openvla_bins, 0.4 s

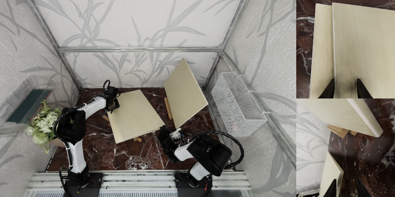R 112 205 888, 0 -44 90, 26 87 43, 32. L -265 63 987, -12 22 97, 92 -35 19, 36. Camera 880, 0 -64 -77

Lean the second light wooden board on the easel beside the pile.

129 127 129 128 128 129 88 130 127 128 129 130 128 98
